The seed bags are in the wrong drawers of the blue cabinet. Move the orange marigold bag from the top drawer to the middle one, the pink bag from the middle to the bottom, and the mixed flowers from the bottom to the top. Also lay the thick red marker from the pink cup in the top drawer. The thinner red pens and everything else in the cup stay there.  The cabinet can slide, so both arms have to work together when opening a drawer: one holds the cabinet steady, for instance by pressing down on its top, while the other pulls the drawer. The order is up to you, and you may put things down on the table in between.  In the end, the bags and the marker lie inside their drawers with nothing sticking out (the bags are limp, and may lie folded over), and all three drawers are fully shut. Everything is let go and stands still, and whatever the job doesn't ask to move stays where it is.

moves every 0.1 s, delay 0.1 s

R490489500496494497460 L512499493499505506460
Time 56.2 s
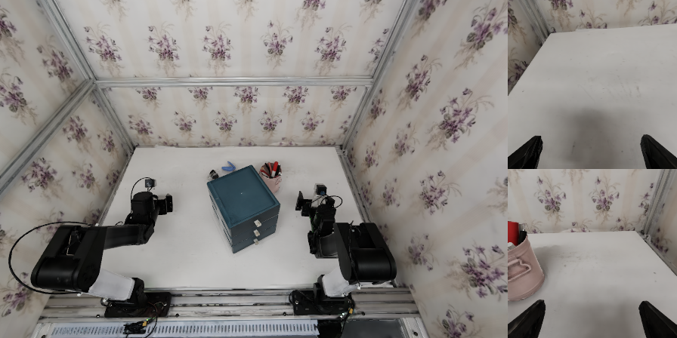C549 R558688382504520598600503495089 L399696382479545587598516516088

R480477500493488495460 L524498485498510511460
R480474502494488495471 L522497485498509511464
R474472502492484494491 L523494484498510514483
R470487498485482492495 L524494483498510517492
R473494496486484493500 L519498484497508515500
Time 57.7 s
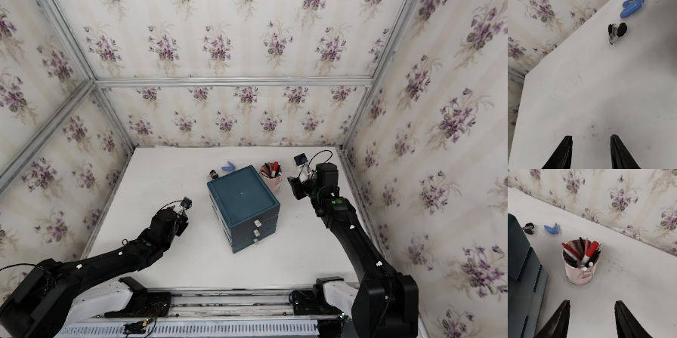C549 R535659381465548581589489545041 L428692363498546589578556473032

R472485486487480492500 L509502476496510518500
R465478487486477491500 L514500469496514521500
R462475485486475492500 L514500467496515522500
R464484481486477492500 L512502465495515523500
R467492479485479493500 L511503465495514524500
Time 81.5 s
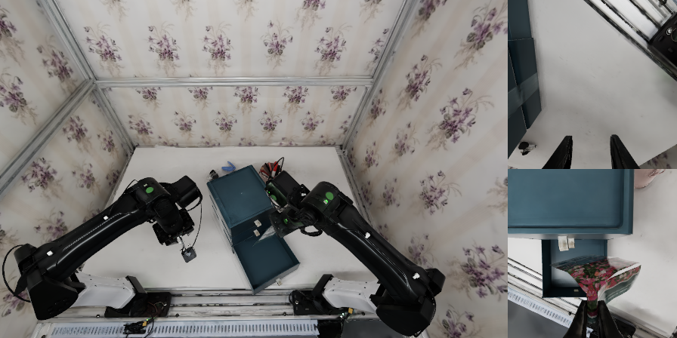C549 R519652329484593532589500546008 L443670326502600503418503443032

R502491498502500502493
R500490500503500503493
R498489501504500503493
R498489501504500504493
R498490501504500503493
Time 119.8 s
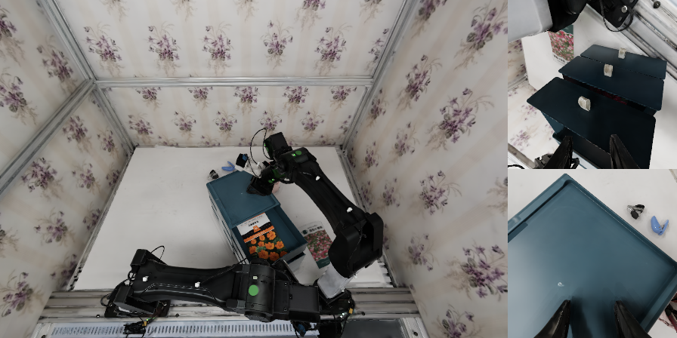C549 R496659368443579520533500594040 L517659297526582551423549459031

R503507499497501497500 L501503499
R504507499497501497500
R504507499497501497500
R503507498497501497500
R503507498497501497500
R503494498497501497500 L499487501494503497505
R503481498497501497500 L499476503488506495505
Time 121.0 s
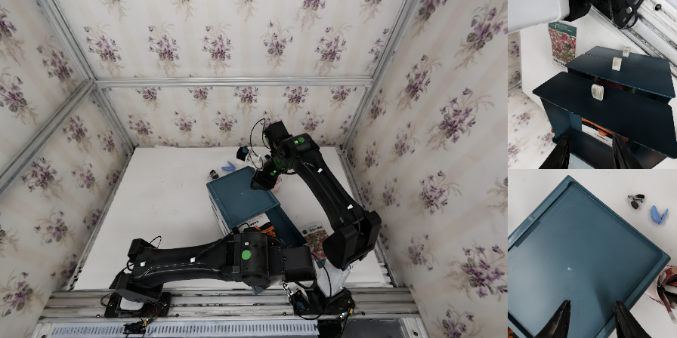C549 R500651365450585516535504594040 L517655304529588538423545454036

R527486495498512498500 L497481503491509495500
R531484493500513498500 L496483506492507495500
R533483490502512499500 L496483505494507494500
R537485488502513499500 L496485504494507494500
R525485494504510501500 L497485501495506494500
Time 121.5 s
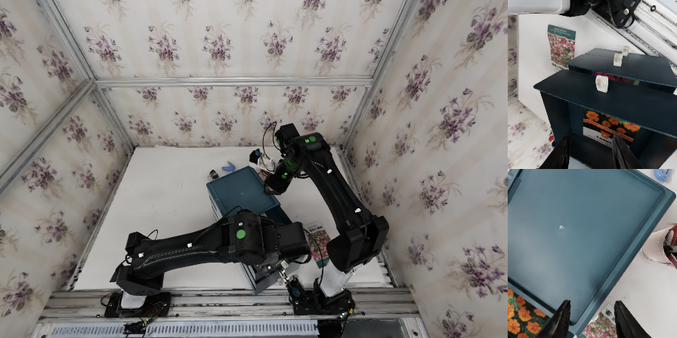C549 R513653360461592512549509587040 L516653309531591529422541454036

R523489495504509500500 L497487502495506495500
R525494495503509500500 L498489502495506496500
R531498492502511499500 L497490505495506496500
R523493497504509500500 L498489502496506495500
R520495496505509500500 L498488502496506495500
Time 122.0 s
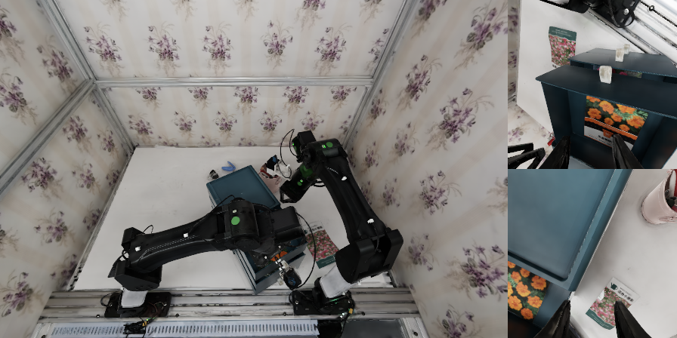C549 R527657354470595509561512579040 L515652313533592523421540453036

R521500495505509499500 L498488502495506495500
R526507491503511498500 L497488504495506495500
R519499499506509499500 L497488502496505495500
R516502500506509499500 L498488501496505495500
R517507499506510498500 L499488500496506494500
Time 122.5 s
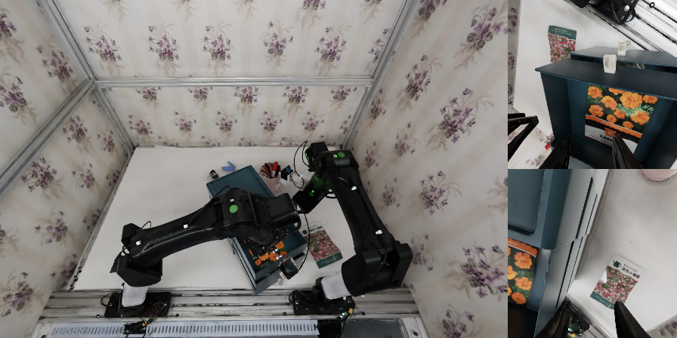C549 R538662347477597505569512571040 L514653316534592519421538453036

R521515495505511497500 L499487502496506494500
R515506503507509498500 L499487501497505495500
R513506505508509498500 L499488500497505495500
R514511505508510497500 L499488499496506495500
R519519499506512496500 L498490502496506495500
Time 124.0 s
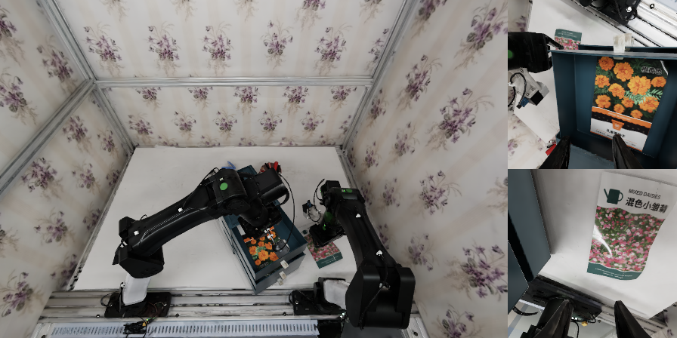C549 R558689328497600491588506546040 L512649324540591509421539453036

R506501515510505499500 L503501497497504499500
R505500516510505499500 L503501496497504499500
R504499516510504499500 L503501497497504499500
R504499516510504499500 L502500497497504499500
R504499515510504499500 L501499498497504498500
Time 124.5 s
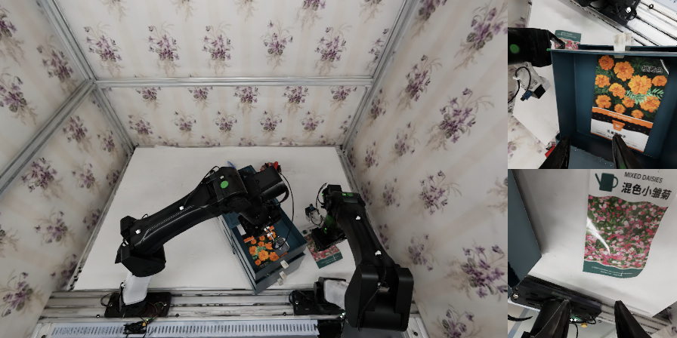C549 R560692326500600490590504543040 L512650325540592507421538453036

R503497517510504500500 L502499497497504498500
R501495518511503500500 L502500496498504498500
R500493519511503501500 L502500495498504499500
R500493519510502501500 L502500495498504499500
R499493519510502501500 L502500495498503499500
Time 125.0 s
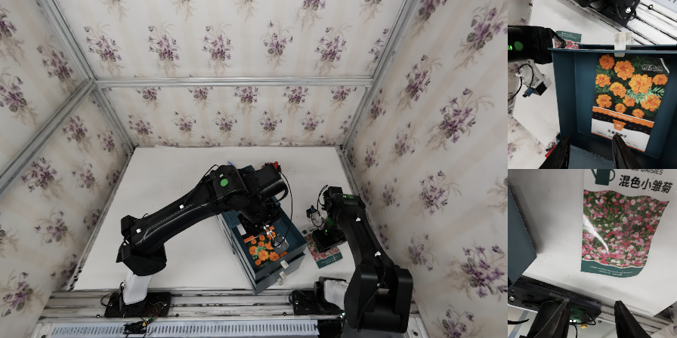C549 R561694326501599490591503542040 L512650325540591506420538453036

R499493519510502501500 L501500497
R499493517509502501500
R499493514508502501500
R498494510505501501500
R498496506503501501500
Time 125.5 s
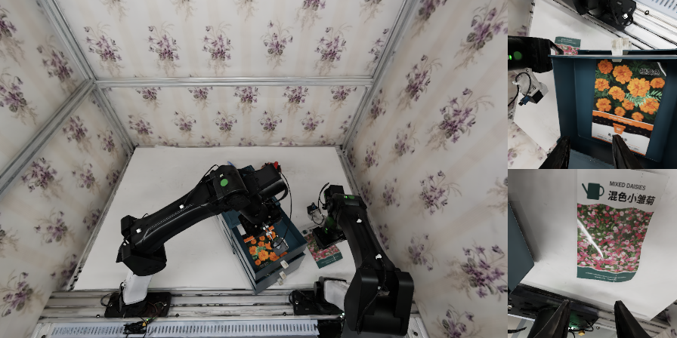C549 R561693329501600497591500540040 L513649324541591503419538455036

R499498502
hold
hold
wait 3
R497511489
R494521479500501500500
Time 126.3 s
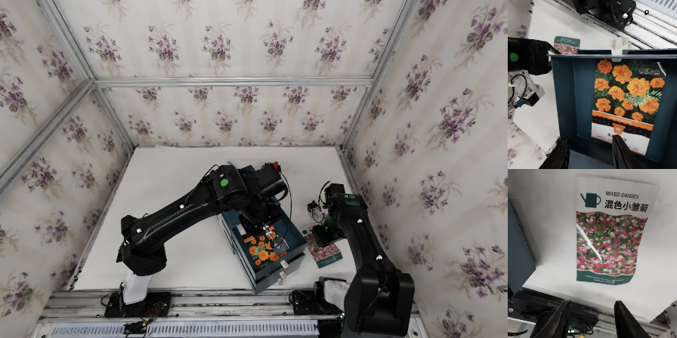C549 R561692330500600499592500540040 L513650324541591503419538455036

R493527473499502500500
R493535474
R494540481499502500500
R495532488
R497531496
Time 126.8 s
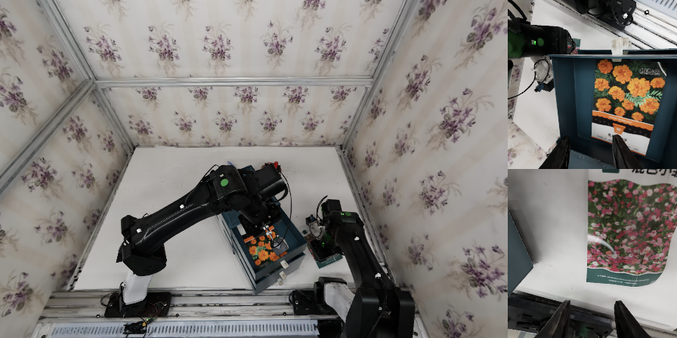C549 R559702321500600497593501537040 L513650324541591503419538455036

R498531503
R499533501
R499531499
R499520501
R499513501
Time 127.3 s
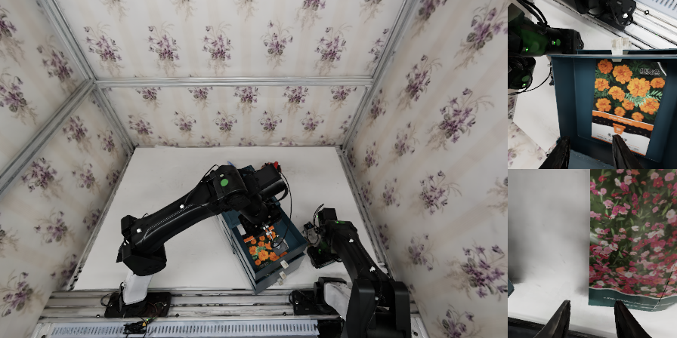C549 R559712320500600498593500536040 L513650324541591503419538455036

R499508499
R499508496
R499508494497499500500
R499508493496499500500
R499506493497499500460
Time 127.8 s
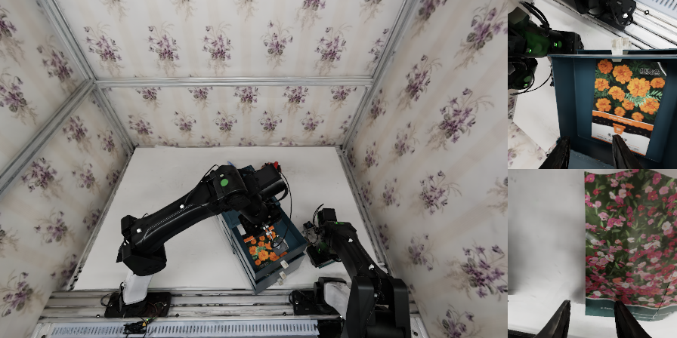C549 R559714322500600500593500536040 L513650324541591503419538455036

R499503496498499500460
R498502496499499501482
R501501497499500500493
R501501497499500500493
R501501498499500500493
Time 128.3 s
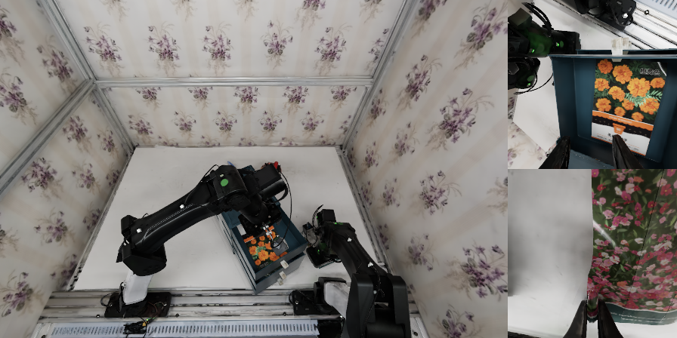C549 R558715321500600500593500536008 L513650324541591503419538455036

R501487498 L505504500497493500495
R501473499 L509508500493486500495
R502459502 L513511499491481500500
R503450507 L515514499489479500500
R503456506 L515513499491482499500
R506458504 L515510498491482499500
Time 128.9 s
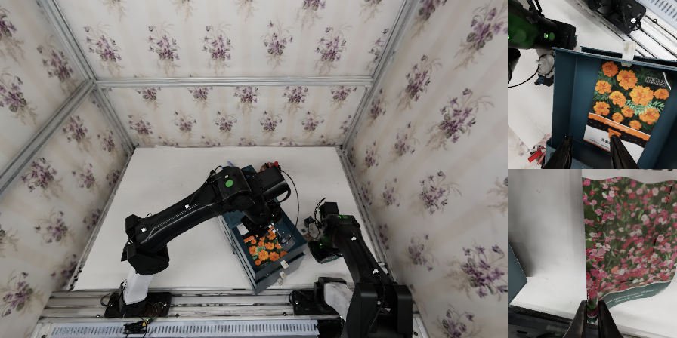C549 R559704323500600501593500536008 L514652325540592503428533439032

R509458505 L515510497491483499500
R511457509 L516512496491483499500
R515459513 L517512496491483499500
R518463515 L517510496491483499500
R521465516498498499493 L516511496491483499500
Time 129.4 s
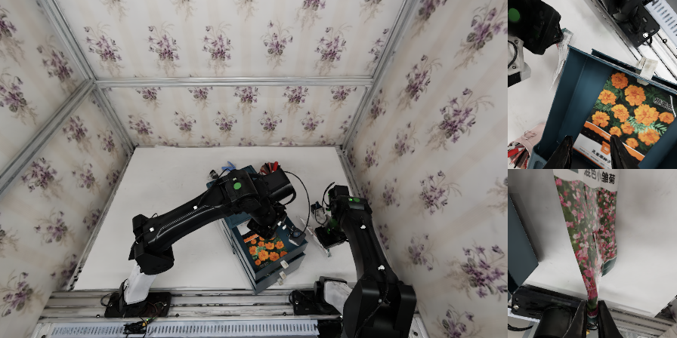C549 R562689329499600500594500535008 L518656325540592503443527423032

R521464518500497499493 L516511496491483499500
R522463518502496499493 L516510495491483499500
R522463518503497499493 L516510495491483499500
R521462517507497499493 L517512496491484499500
R519461517510497499493 L516511496491484499500
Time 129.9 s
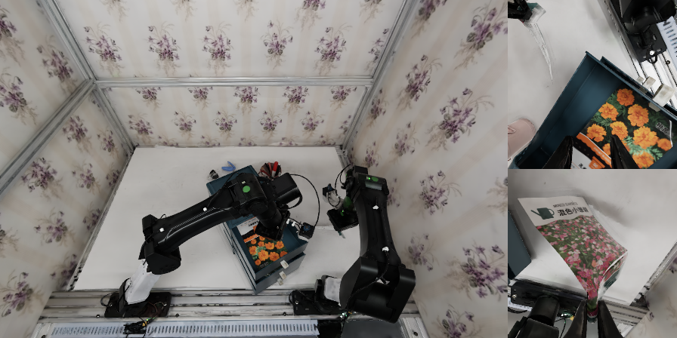C549 R571676338500600503594499534008 L521660325539592502460519410032

R517461517512497499493 L516510496491484498500
R510472513508496499493 L515517495492486499500
R504485507504496500493 L514526494493489500500
R500494503501497501493 L511534493494493502500
R500495502 L509533493496496501500
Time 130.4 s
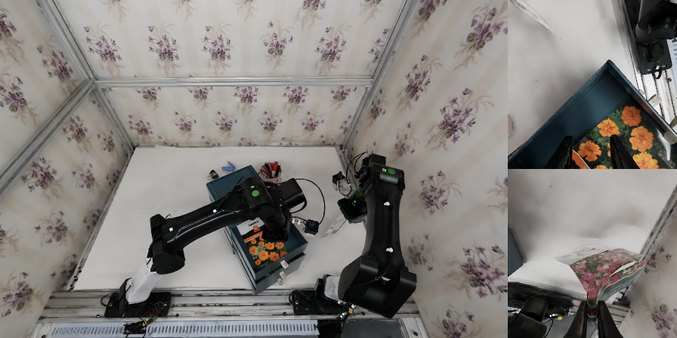C549 R577666342502599513593494535008 L524668325536593501476510403032

R500494503 L509521495498498498500
R500494503 L509513495499499496500
R500495503 L508504497501500496500
R501496502 L507504498
R501498501 L507504498
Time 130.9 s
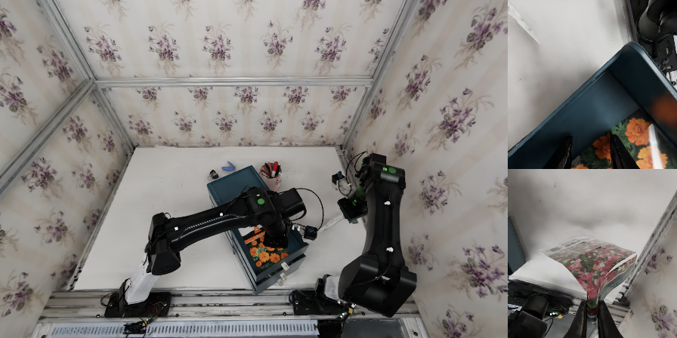C549 R576665342501599513593494537008 L525676324535594499478507403032

L506504497
L505504497
L505504497
L505504497500500500469
L504504498500500500469
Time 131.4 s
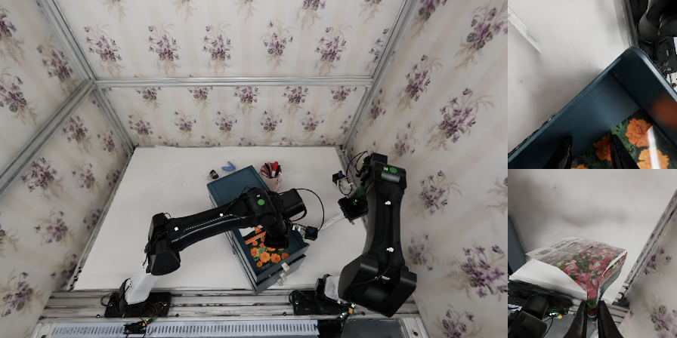C549 R576665342501599513593494537008 L525676324536593499478507403023

L503504500501499500487
L501505501500499501487
L500504500500499501487
L500489500
L499475500500501501490
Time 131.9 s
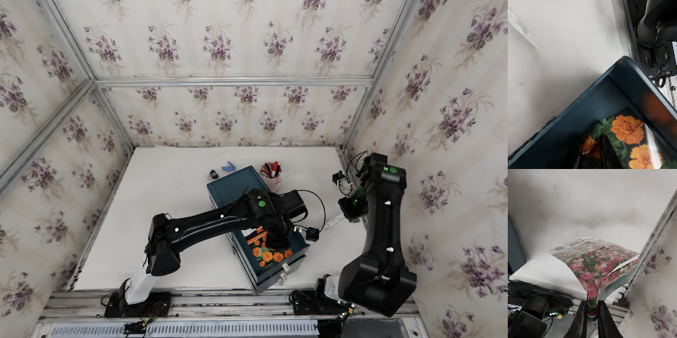C549 R576665342501599513593494537008 L526676323537593499478508403014

L499468498504506501490
L494468494507511502490
L489475489510517504490
L488481488513521505490
L488485489515524505490
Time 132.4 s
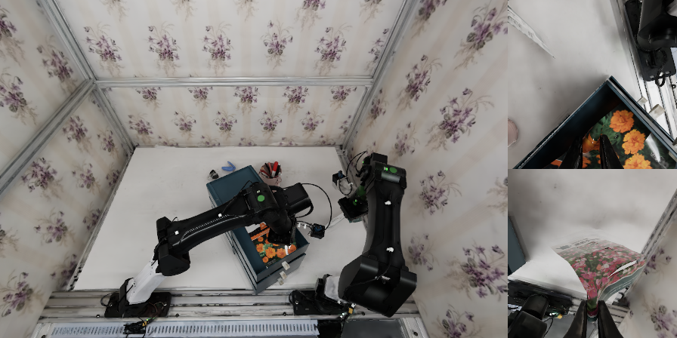C549 R576665342501599513593494537008 L528666324538592504471517406013

L489484491516525505490
L490479492517525503490
L491474493518526501490
L491474492518526501490
L489470492518526500490
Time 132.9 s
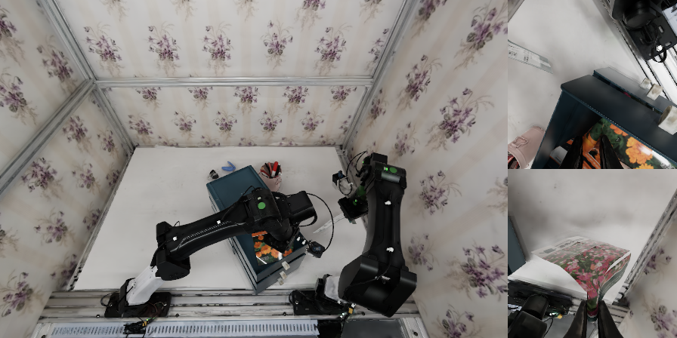C549 R576665342501599513593494537008 L527665321534593511445530422013

L488464492518526499490
L488460492518525498490
L482454493517522497490
L474451492516518497490
L466448493514512496490
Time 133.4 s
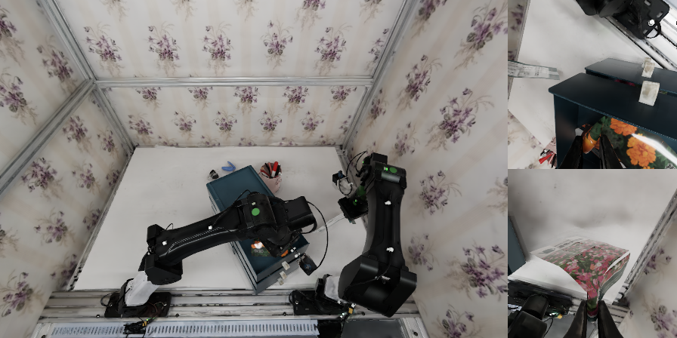C549 R576665342501599513593494537008 L524658318536592518425540447013

L462445494511507494490
L461447495510504494490
L471460497507503495490
L471463497504503495490
L468464497502504494490
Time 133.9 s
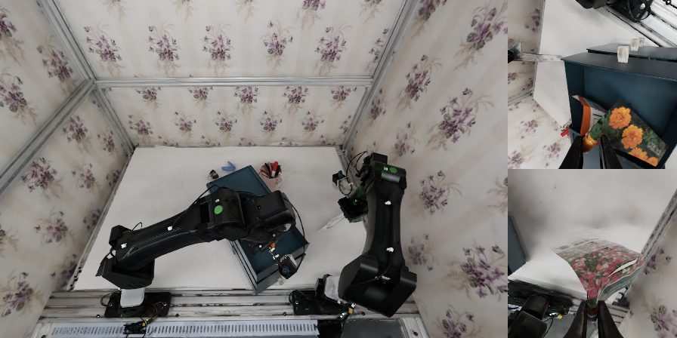C549 R576665342501599513593494537008 L514643316542587526425550457013

L463459497501505492490
L467461496501505492490
L471454500499507488490
L476457500497509487490
L479459500496510487490
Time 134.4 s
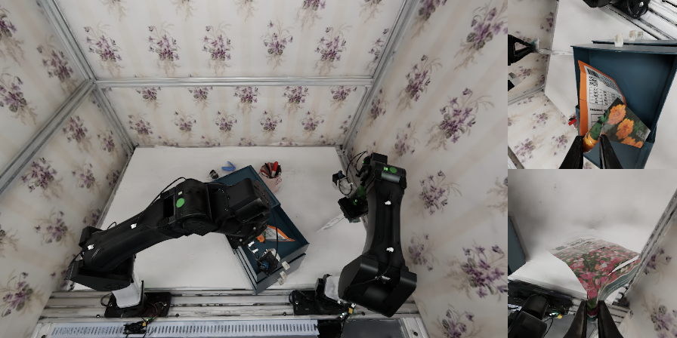C549 R576665342501599513593494537008 L505633317550583527428556460013

L483464496497509488490
L489462494498510487490
L492462494498510487490
L494462496499509487490
L494466495499508488490
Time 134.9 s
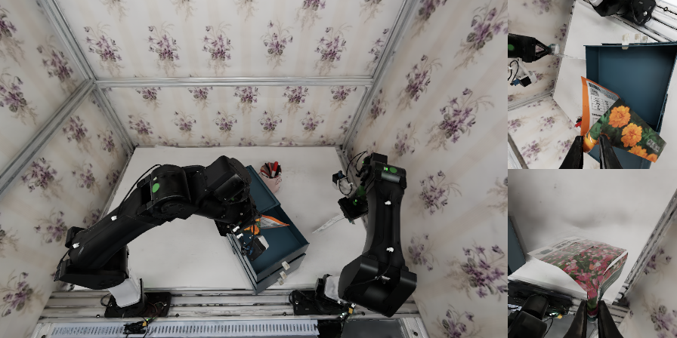C549 R576665342501599513593494537008 L502624320560578520432562462012

L494474494499508491490
L495477495499507492490
L495476496499506492490
L495477495499506492490
L496480496499506493490
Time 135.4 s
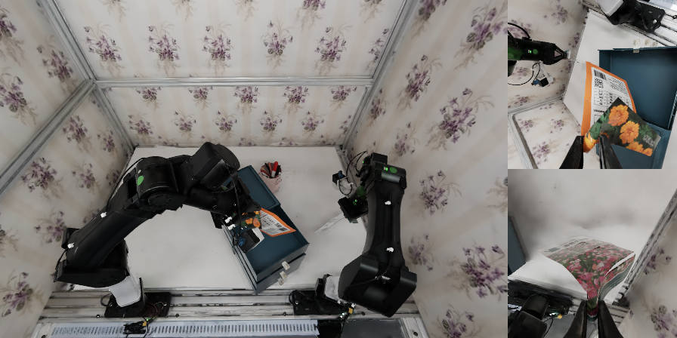C549 R576665342501599513593494537008 L502618320567572517436568464012

L496486495499506495490
L496487495499505496490
L496489494499504497490
L496489495500504497490
L495491495500503498490
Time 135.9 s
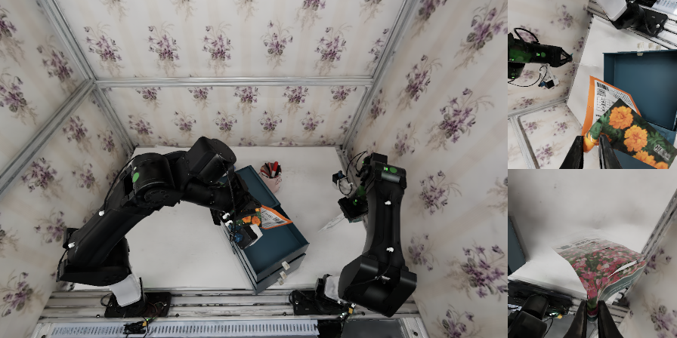C549 R576665342501599513593494537008 L502616321569571515437569465012

L495491495500503498490
L495492496500503498490
L497495497
L498499498
L499498498
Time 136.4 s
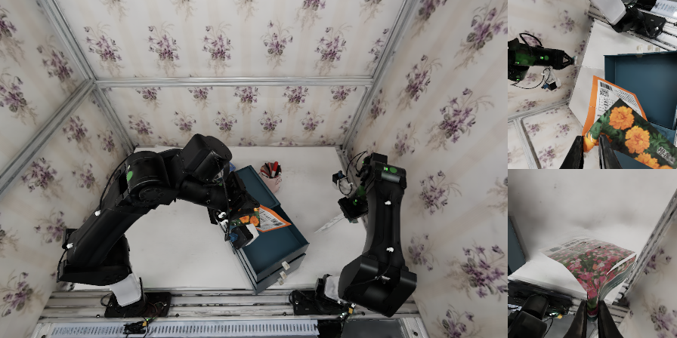C549 R576665342501599513593494537008 L501614320571570513437570467012

L499498499
L499498500
hold
hold
hold
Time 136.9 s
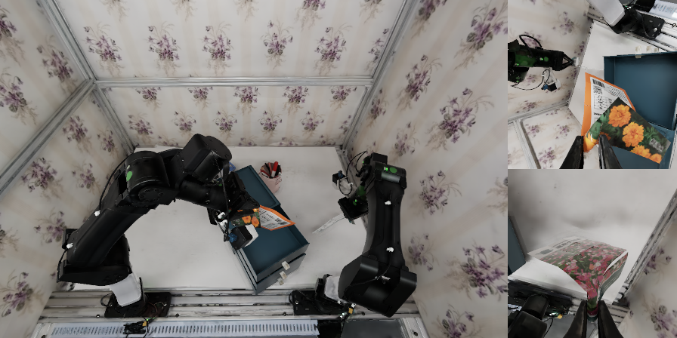C549 R576665342501599513593494537008 L501614319571570512437570467012

hold
hold
hold
hold
hold
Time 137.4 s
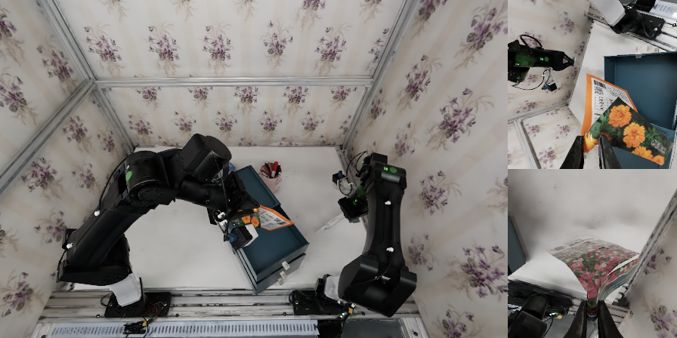C549 R576665342501599513593494537008 L501614319571570512437570467012

hold
hold
hold
hold
hold
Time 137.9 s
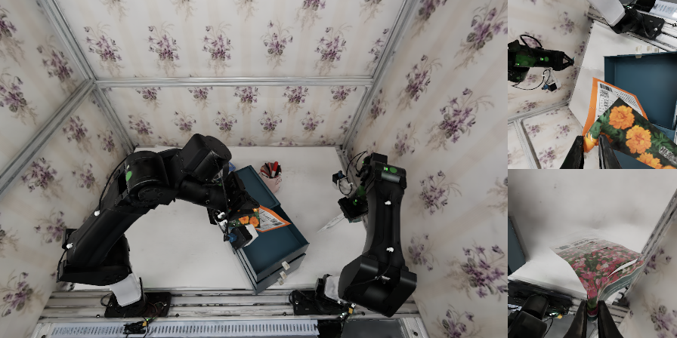C549 R576665342501599513593494537008 L501614319571570512437570467012

hold
hold
hold
hold
hold
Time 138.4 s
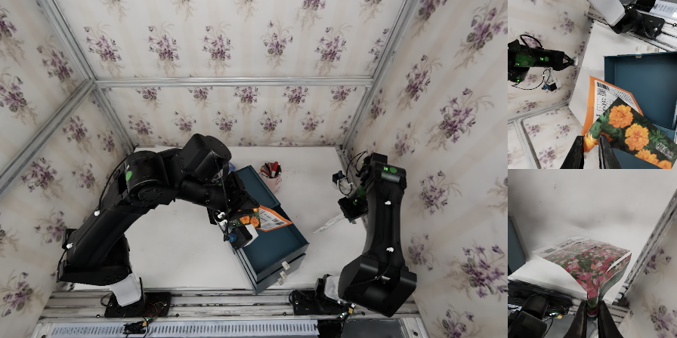C549 R576665342501599513593494537008 L501614319571570512437570467011

hold
hold
hold
hold
hold
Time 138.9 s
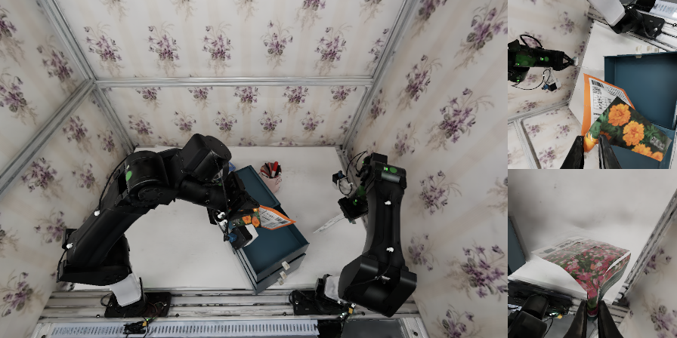C549 R576665342501599513593494537008 L501614319571570512437570467011

hold
hold
hold
hold
hold
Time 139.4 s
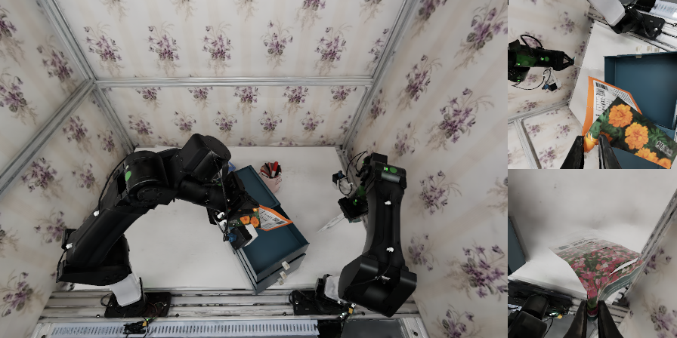C549 R576665342501599513593494537008 L501614319571569512437570467011

hold
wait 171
R491489502506500502493 L485497499500498500492
R482478504511499504493 L470495499500496501492
R476469506516499506493 L460493498501494502492
R470461507519499508493 L454496498501494502492
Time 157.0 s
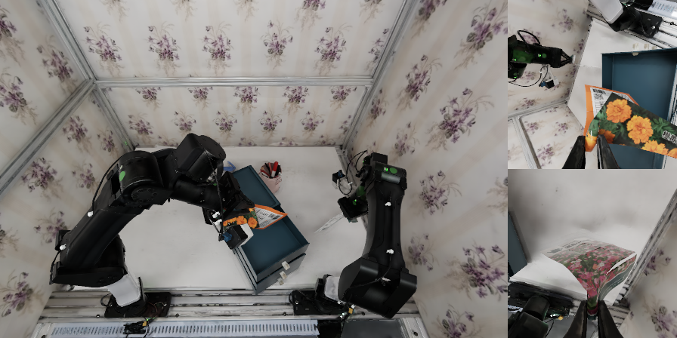C549 R575663343500599517593494537008 L496613320570569514438570466009

R467458506520499510493 L454507499500494505492
R467461505518499510493 L457516501499494507492
R467461504517499511493 L465520503499495508492
R467460504516499511493 L470523504499496509492
R468457504516499511493 L472526505499497510492
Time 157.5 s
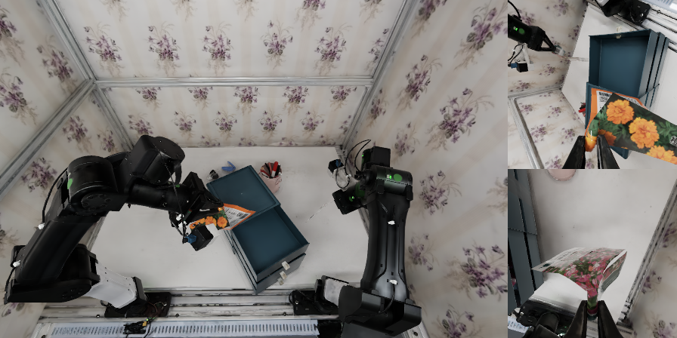C549 R565648345492592539592492537008 L479613320567571521439569460009

R475467502512500509493 L480521503500498508492
R476467501512500509493 L482520503500499508492
R475466500512500510493 L482520503499499507492
R471459500514499510493 L479524505499498508492
R476464500512499509493 L483520503499499507492
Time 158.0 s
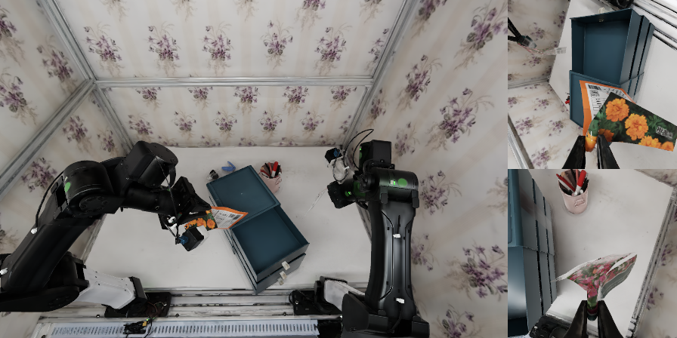C549 R556636347484584553592494538008 L471620322560577523436563456009

R476464498511499509493 L485519502499500507492
R475463497510499509493 L486520504499500508492
R470459497511499510493 L484524505498499509492
R477468498509500509493 L487520503498500508492
R478472497507501508493 L487519502499500507492
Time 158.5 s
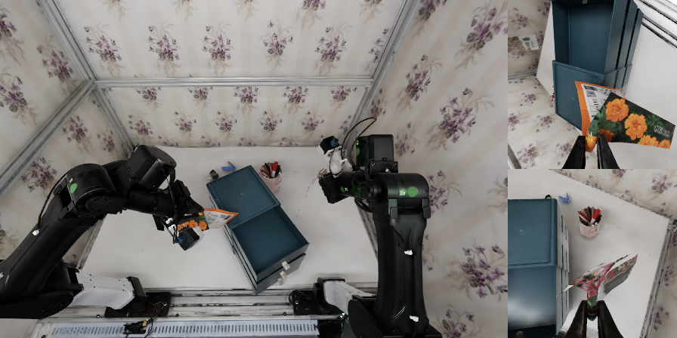C549 R545621345474573563591496541008 L465627324553581524433558453009

R477472495507501508493 L487519501499500507492
R470465493509500508493 L486521502498499508492
R480471495507502507493 L490516503499500506492
R480478492504503508493 L490517503498500507492
R477485488502502508493 L489519503498500507492
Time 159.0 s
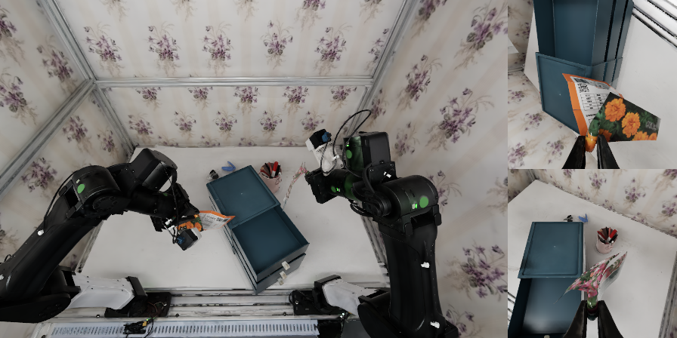C549 R534611341465565567589500546008 L461632326547585524431553450009

R468486482501499508493 L487520504498500508492
R479488488502502507493 L490516502499500507492
R489503492497503506493 L490516502499500507492
R493519493492502504493 L489518502498500507492
R492523494491500503493 L489518502498500507492
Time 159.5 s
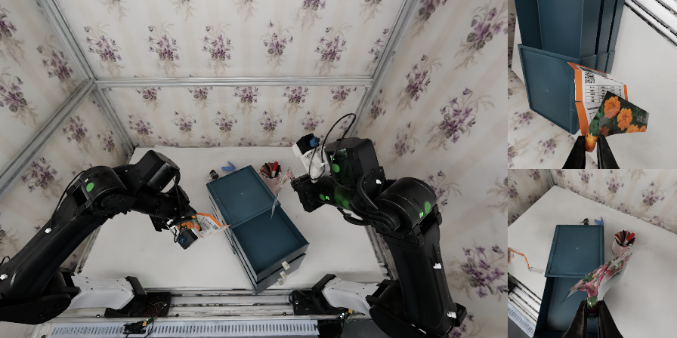C549 R524610335458565563586506551008 L458637328541588524429547448009

R495526500493500499493 L489518503498500507492
R498528506494501495493 L489518503498500508492
R500534512494502491493 L487520504497500508492
R501537516494502489493 L486521504497499509492
R494532510494501491493 L486522504497499509492
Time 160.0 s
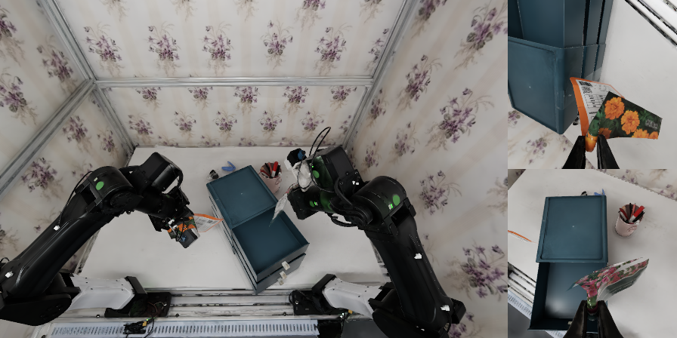C549 R523625334464578552587507549008 L454643330535591523428541444009

R488526503495501494493 L487521504497500509492
R478516491496500499493 L488519504497500509492
R473511480496500504493 L489518503497500508492
R478504483497502505493 L492516501497501507492
R480508482496504505493 L492518501496501508492
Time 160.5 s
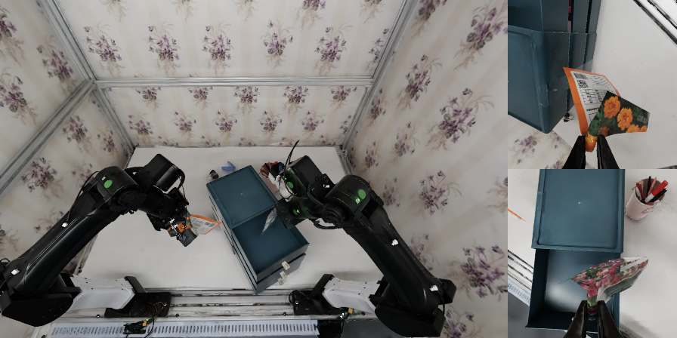C549 R517635330468585541584506553008 L451647332528593522427536442009

R480510480494504505493 L491518502496500508492
R483511483495504503493 L492517502496500507492
R484514483494504502493 L491517502496500508492
R485520481493504500493 L491517501496501508492
R487519484494503499493 L492516500496501507492
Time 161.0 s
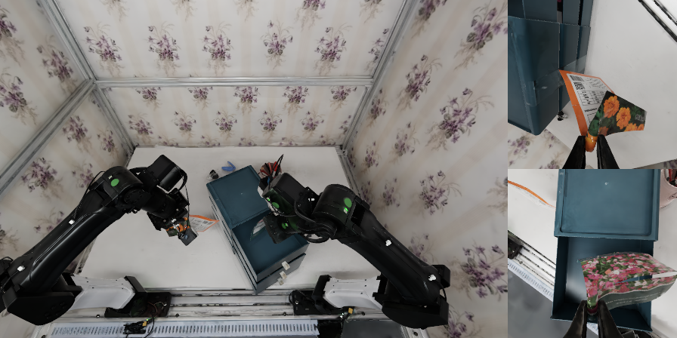C549 R510640320466588533584512553008 L449650333523595522427532440009

R488523485494503498493 L490518501495501508492
R487527485493502497493 L490518501495500508492
R489524487495502497493 L491517500495500508492
R490527490494501496493 L493514498496501506492
R491531493494501496493 L495510497496502505492
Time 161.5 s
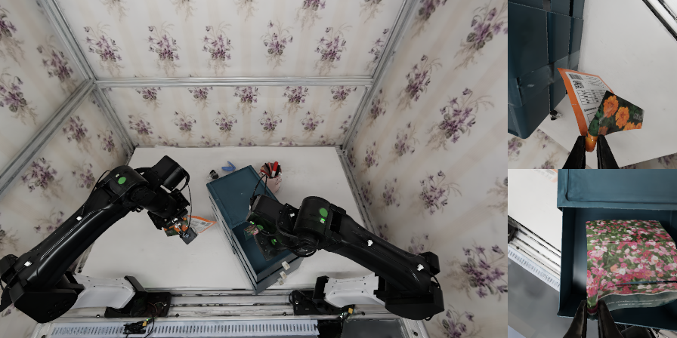C549 R506650313473593524584511553008 L447654335518596520426527438009

R492539493492501493493 L495509497496502504492
R492542493492500493493 L495509496496502504492
R491541493492499493493 L496509496496502504492
R493541493492499493493 L497508496497501504492
R493527495494499496493 L497505497498501503492
